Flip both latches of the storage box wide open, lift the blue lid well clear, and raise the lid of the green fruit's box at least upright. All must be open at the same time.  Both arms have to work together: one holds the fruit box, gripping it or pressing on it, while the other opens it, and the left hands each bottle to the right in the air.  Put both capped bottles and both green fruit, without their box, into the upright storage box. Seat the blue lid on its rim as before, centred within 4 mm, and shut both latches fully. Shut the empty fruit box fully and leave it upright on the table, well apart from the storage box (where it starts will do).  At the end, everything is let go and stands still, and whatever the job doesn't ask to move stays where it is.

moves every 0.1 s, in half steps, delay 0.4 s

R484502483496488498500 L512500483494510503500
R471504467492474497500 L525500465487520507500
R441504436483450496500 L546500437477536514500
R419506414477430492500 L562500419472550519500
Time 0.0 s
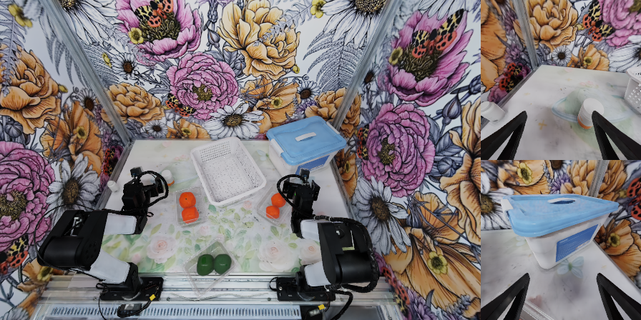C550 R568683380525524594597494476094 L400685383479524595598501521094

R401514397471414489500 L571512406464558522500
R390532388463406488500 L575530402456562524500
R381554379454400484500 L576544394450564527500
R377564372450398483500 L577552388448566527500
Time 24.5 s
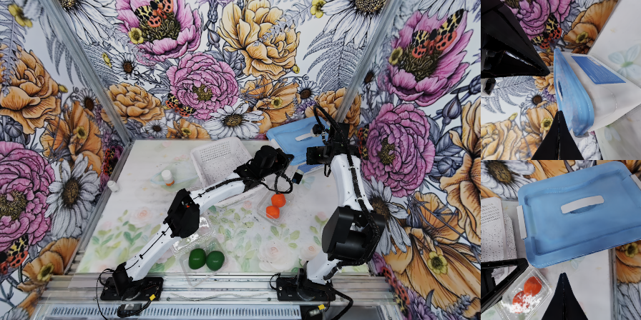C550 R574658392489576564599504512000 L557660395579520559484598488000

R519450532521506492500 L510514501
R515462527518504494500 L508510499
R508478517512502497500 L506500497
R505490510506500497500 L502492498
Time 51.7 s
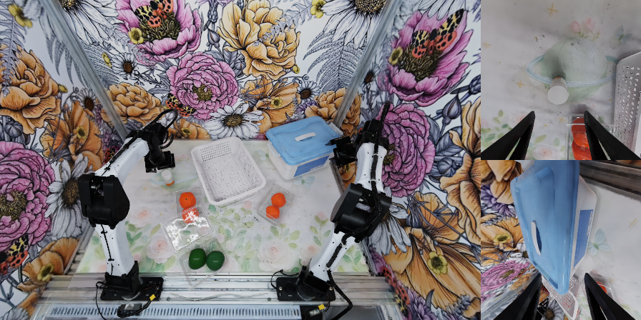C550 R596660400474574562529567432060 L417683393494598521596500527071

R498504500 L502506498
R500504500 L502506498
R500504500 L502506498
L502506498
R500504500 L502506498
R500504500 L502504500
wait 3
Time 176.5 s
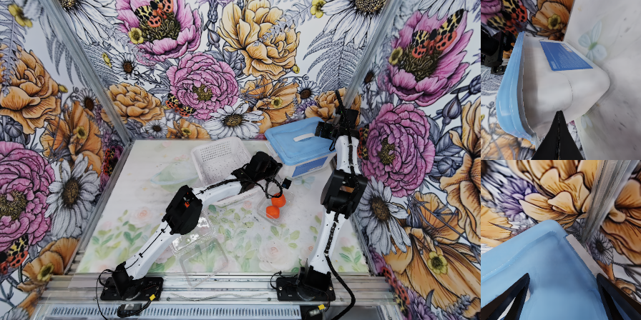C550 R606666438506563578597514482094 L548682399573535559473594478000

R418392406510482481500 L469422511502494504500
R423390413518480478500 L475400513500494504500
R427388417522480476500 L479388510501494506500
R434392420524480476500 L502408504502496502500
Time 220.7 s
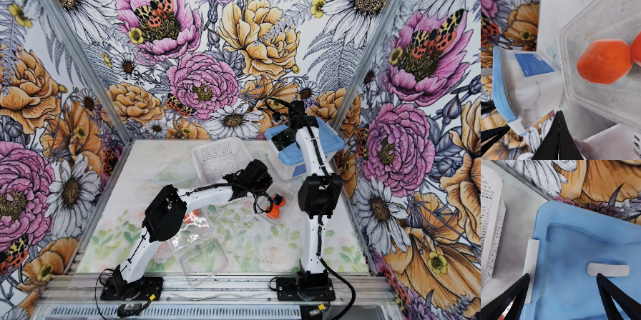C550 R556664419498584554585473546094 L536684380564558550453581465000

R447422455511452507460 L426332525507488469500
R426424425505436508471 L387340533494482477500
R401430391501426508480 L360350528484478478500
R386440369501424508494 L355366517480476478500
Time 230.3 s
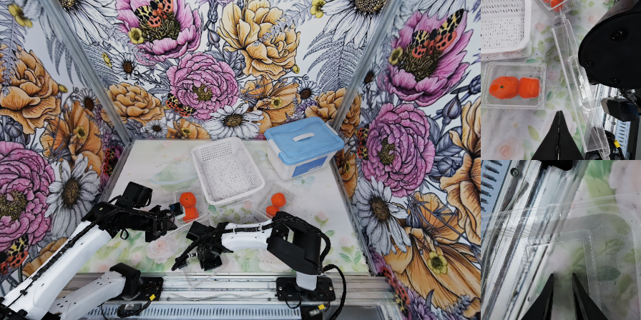C550 R466712302462591485462499592026 L445677323555582517528501404000

R536394515501498506500
R531406513
R549422511501498506500
R569440507499496506500
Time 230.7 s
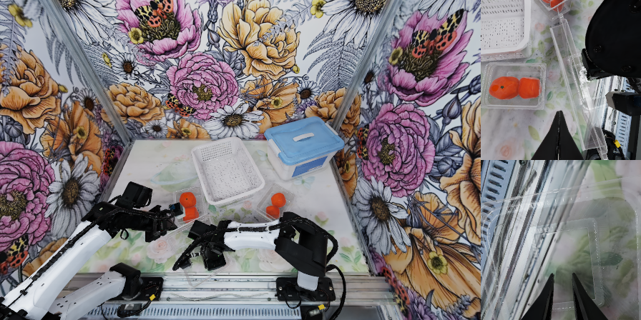C550 R472707302468594486462501593026 L445677323555582517528501404000

R583454504
R593460501496496504500
R590464497496494504500
R588466495496494504500
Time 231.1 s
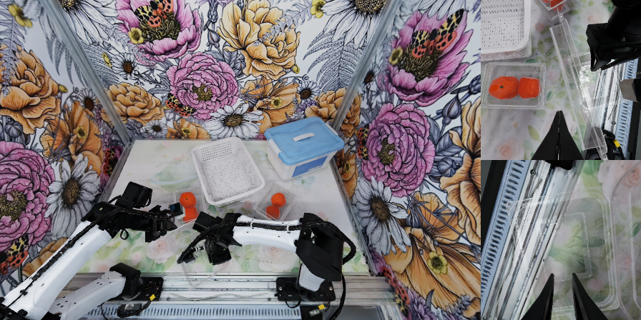C550 R478698304467593488463499593026 L445677322555582516528501404000

R582466494496492504500
R578468492494492505500
R559472490494500505540 L525492487
R545478485494508503540 L550484475
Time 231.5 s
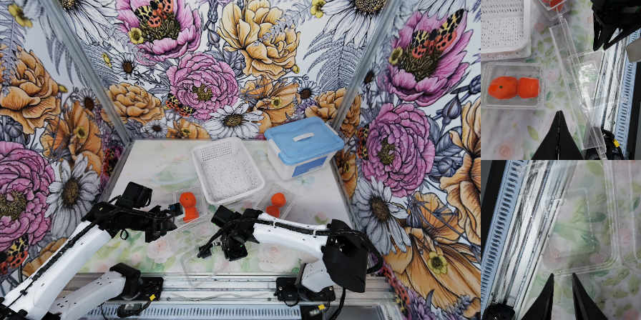C550 R491695306467594489465499594025 L445677322555582516528500404000

R533480485494516503540 L562482458
R529482487496522500529 L558482458502490502500
R527482491496526498520 L550488459504484502500
R528482495498530498506 L546498459504480500500
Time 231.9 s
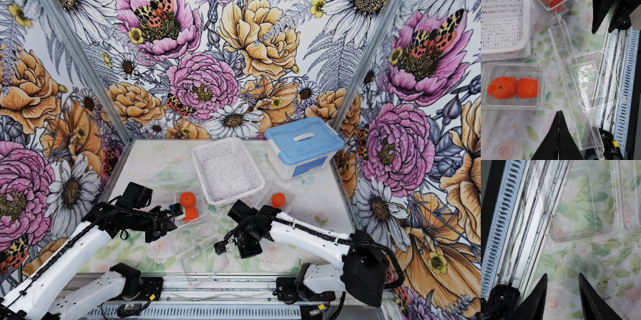C550 R503693308468594490466499594065 L448676319556582513525499403000

R530484499498532498500 L540512462504478500500
R532484499498532498500 L538526462502476500500
R532484499498532496500 L539538468504476500500
R532484499500532496500 L541544472506476497500
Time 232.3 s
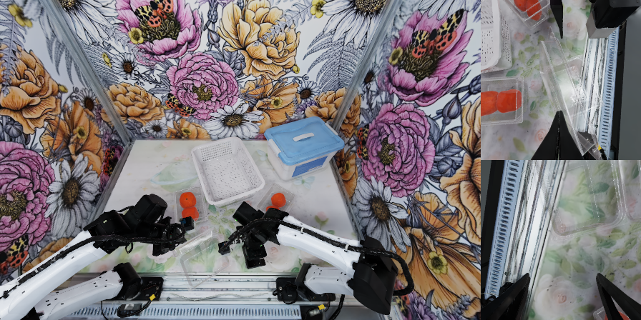C550 R506692306468594491475500597093 L457674309556582510519499402000

R532486499500532496500 L538552482506476495500
R532486499500532498500 L537550490507476493500
R526486499500524498500 L533534505507478491500
R524486500500524498500 L531526509509482491500
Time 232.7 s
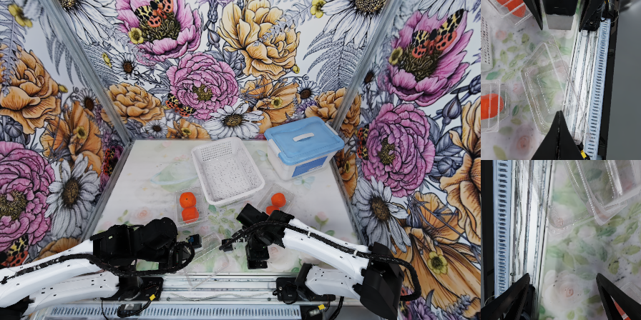C550 R509692306469595496488501599093 L463679297554584508518498402000

R526488497500526498500 L529524511509484491500
R522488498500522500500 L525520510509488491500
R526486497500524500500 L521518508507490493500
R526486499500526498500 L519514510507490491500
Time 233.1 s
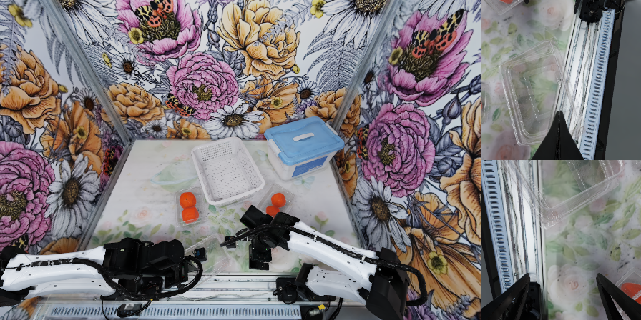C550 R512692307472596500501501600093 L465688292553584510522498403000

R522486498500520500500 L515514509507492493500
R522488498500520500500 L511518507508492497500
R522488498500520500500 L511518507506494497500
R522488498500520500500 L511520507506494497500
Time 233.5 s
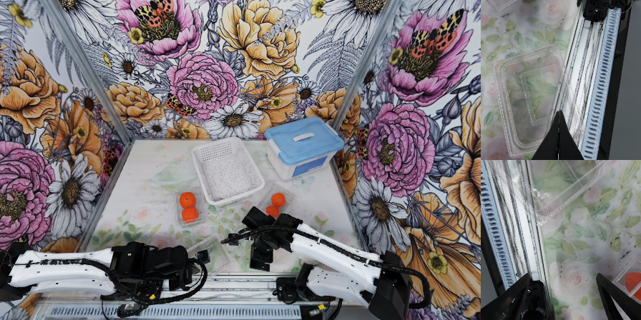C550 R515692307474596503512500599093 L468691291554584512525498403000

R522488498500518500500 L511520507506494497500
R520488498500518500500 L511518505506494497500
R520488496500516500500 L507524505506494499500
R514488497500512502500 L505520506506494499500
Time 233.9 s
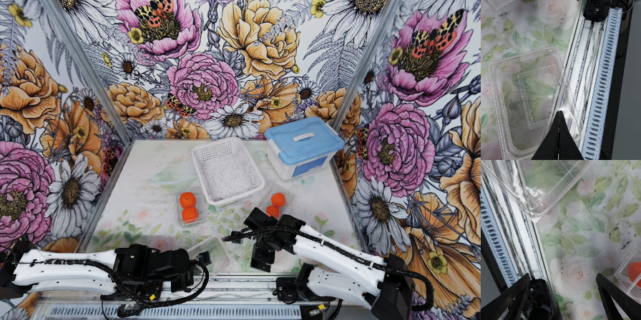C550 R518691307476597506522500598093 L468694291554583513526498403000

R512488497500508502500 L501520506506494501500
R510488497 L497520506505494506500
R508488497 L493520507505494506500
R508488497 L493518507505494506500
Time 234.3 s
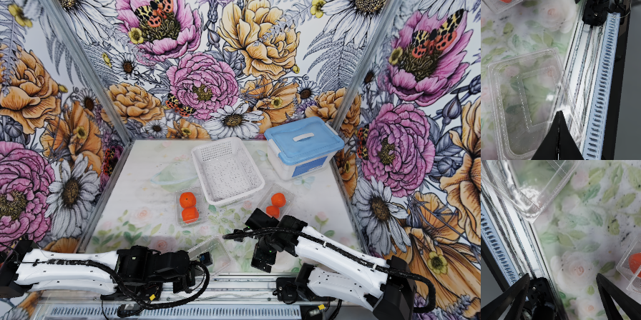C550 R519691307478597507529499596093 L471694291558581513526498403000

R504488498 L490520505505496506500
R502492500 L490518505505496508500
R500494500 L488518505503496508500
R498496502 L486518503501498508500
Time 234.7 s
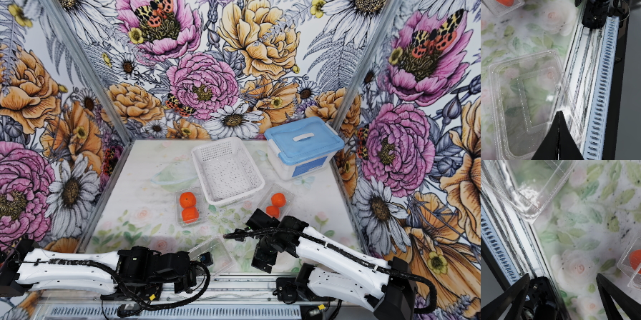C550 R520691307478597507530499595093 L471694291558580514526498404000

R496496500 L486518501501498508500
R494496503 L484518502501498510500
R494496501 L484518502499500510500
R494496501 L484518502499500510500
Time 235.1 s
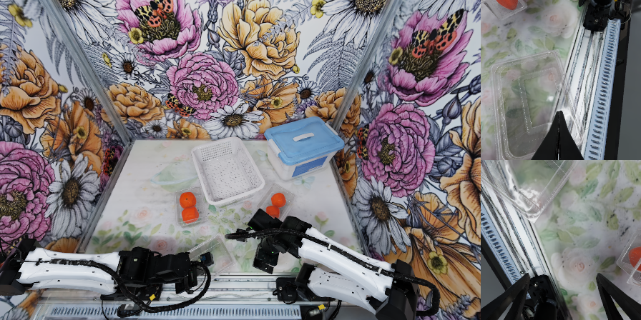C550 R521691306478597507530500595093 L472694291559579516528499404000

R494496501 L484518500499500510500
R494496501 L484518498499500510500
R496496500 L484518498499500510500
R496498500 L484516500499500510500
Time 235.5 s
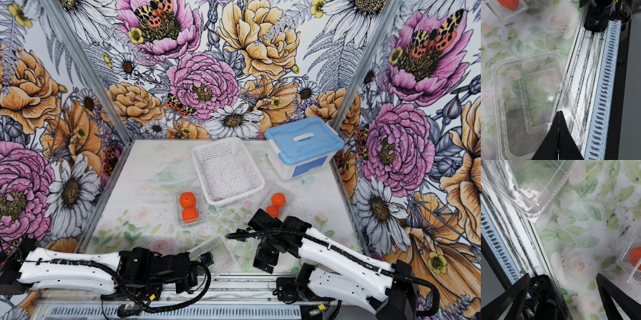C550 R521691306478597507531500595093 L472694291559579517528499404000

L484518502499500510500
L484518500499500510500
L488506499499500510500
L490494497499500510500
L492482499499500510500
L494470499501500508500
L492448503501500506540
L493430507500498502540
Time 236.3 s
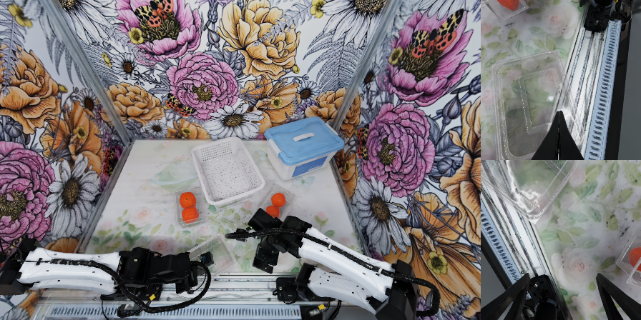C550 R521690307477597507531500595093 L472694291559579517528499404000

L485424534500490496540
L482422556501482490540
L487438550503486488540
L488444543503490488529
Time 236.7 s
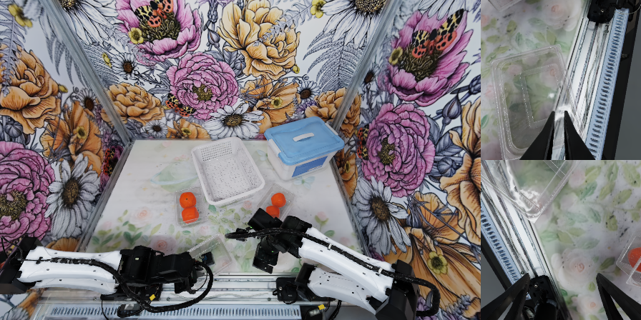C550 R520690307477597508531500595093 L470694291552584517529501404027

L492446541503492486513
L493442547502490484505
L505442532504496481500
L511442525506500481500
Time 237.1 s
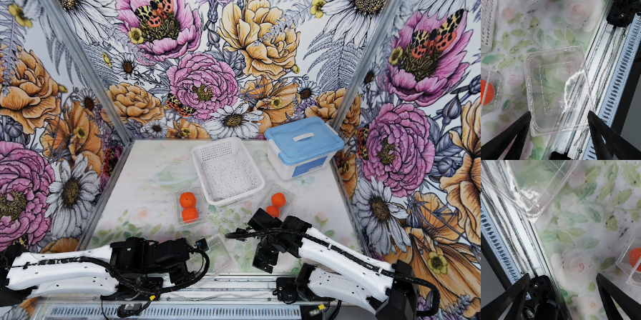C550 R520690307477597508531500595093 L464689299546586522539502408089

L513444525506502481500
L513442529506498481500
L515442527506500481500
L516442522508502481500
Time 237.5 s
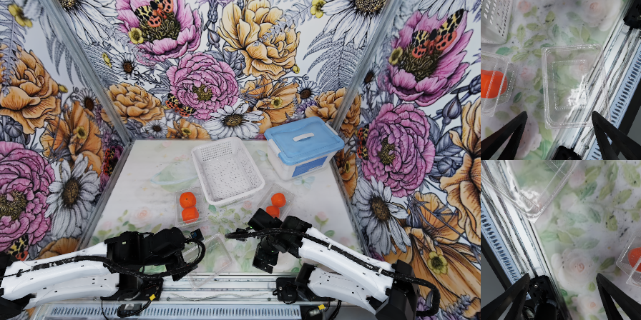C550 R520690307477597508531500595093 L460688304544587525546502411093

L516444522508502481500
L516446522508500481500
L517444524508500481500
L518444520508502481500
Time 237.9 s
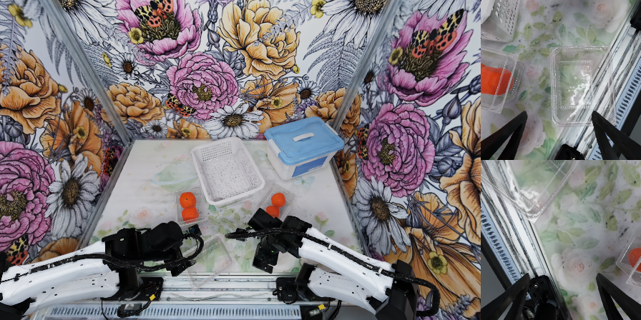C550 R520690307477597508531500595093 L457687308542587526550502413093

L522444516510504481500
L525446512510506481500
L525446510510506481500
L525446510508504481500
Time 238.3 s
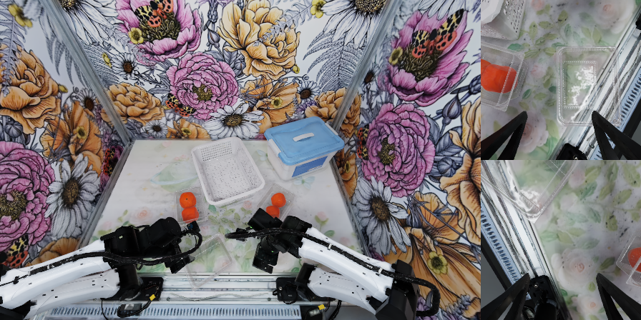C550 R520690307477597508531500595093 L456687310541587527553502415093

L525446510508504481500
L521454510508504483500
L513474507505502489500
L509490505504502496500
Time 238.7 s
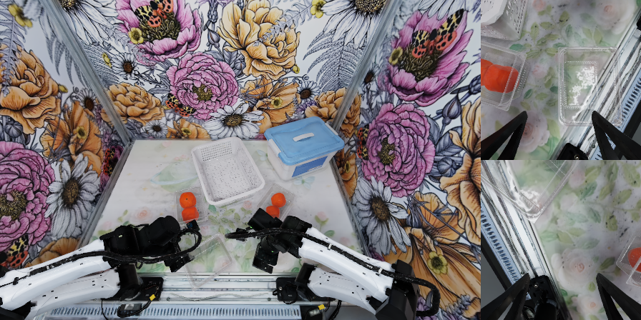C550 R520690307477597508531500595093 L456687310542587527552502415093

L506494503
L506496503
L504496504
hold
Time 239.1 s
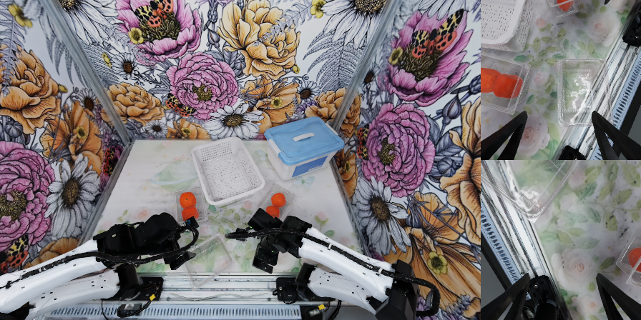C550 R520690307477597508531500595093 L458681311548583529551501414093

hold
hold
hold
hold
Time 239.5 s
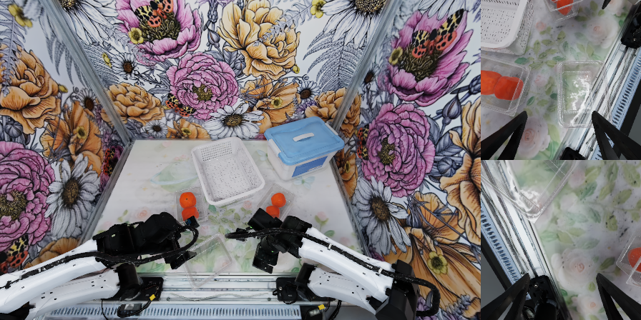C550 R520690307477597508531500595093 L459680311549582530550501414093

hold
hold
hold
hold
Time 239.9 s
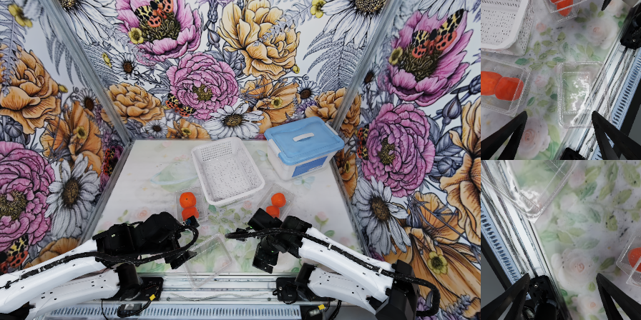C550 R520690307477597508531500595093 L459680312549582530550501414093

hold
hold
hold
hold
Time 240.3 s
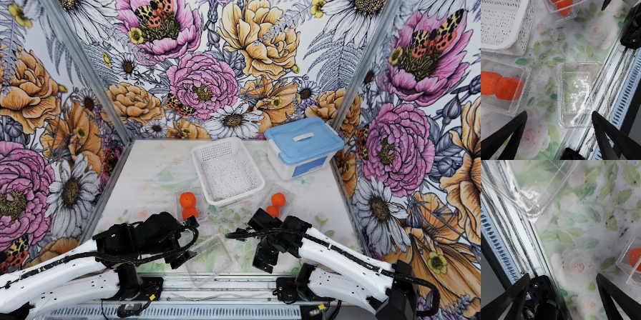C550 R520690307477597508531500595093 L459680312549582530550501414093

hold
hold
hold
hold
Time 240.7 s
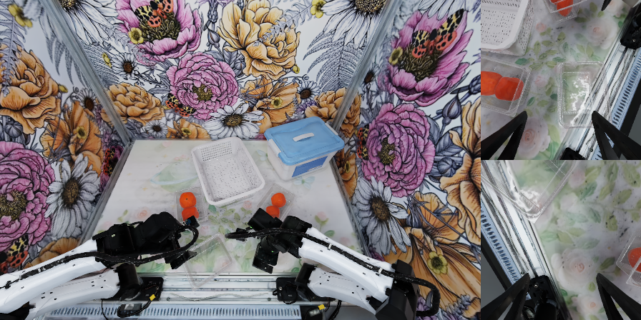C550 R520690307477597508531500595093 L459680312549582530550501414093

done
